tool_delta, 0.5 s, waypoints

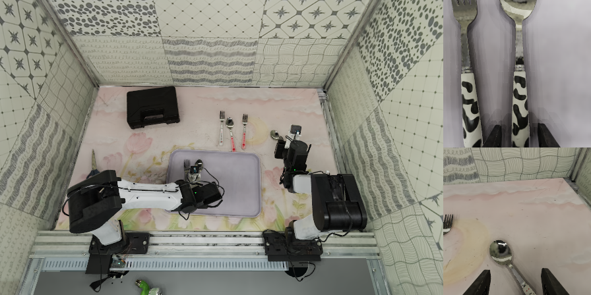R 280 835 497, 10 40 91, 99 0 -11, 48. L -83 907 285, 2 91 42, 100 0 -3, 33. Camera 929, 2 88 48, 100 -2 0

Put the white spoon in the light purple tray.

R490520487526464475492 L525476460492503500501
